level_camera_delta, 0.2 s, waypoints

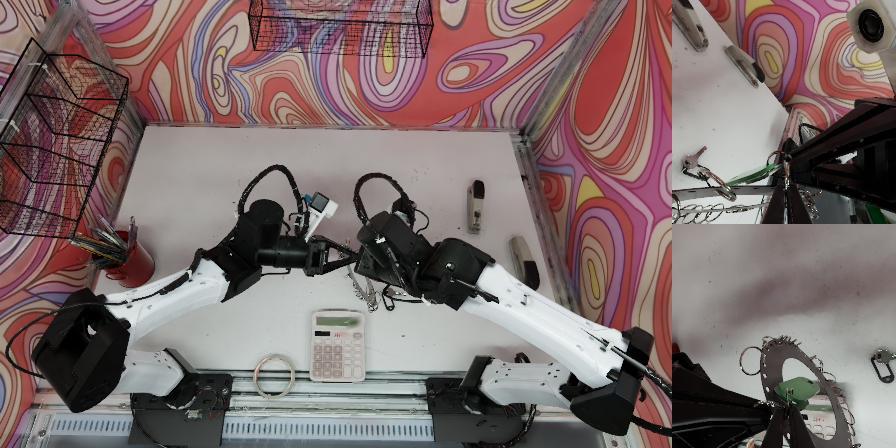R 68 700 333, -33 79 51, 88 45 -13, 3. L 36 709 337, 97 22 2, 19 -78 -59, 1. Camera 932, 1 87 50, 100 -1 0

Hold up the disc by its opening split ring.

R504494499499496480497 L502503500499509500499
